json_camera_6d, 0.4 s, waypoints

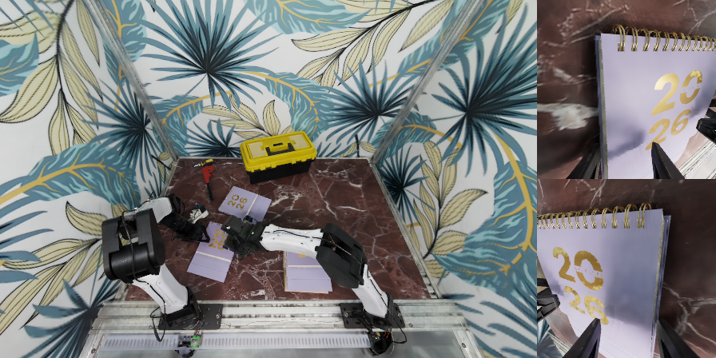R -150 273 764, -51 42 75, 81 52 27, 51. L -269 249 779, 47 63 62, 87 -18 -47, 47. Camera 797, 1 -62 -78
{"right": {"position": [-0.150, 0.273, 0.764], "rotation": [0.275, -0.744, 0.609, 0.813, 0.518, 0.265], "gripper": 0.051}, "left": {"position": [-0.269, 0.249, 0.779], "rotation": [0.182, -0.756, 0.628, 0.866, -0.179, -0.466], "gripper": 0.047}}

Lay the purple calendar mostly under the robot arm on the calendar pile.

{"right": {"position": [-0.104, 0.271, 0.746], "rotation": [0.108, -0.774, 0.624, 0.849, 0.398, 0.347], "gripper": 0.051}, "left": {"position": [-0.209, 0.270, 0.752], "rotation": [0.072, -0.765, 0.640, 0.841, -0.298, -0.452], "gripper": 0.047}}
